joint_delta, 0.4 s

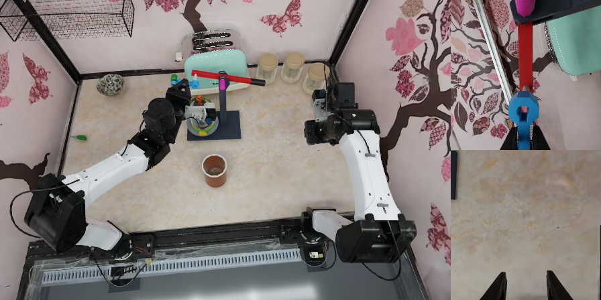R joints -4 66 66 -66 -2 -7, 256 -326 214, 42 0 -91, 2 -100 1, 40. L joints -37 86 56 26 -22 103, 405 56 305, 96 -28 -6, 2 27 -96, 13. Camera -133 -28 915, 45 -3 -89, -8 -100 -1

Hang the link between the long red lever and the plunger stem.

R500500500500500500501 L507513506506510502487
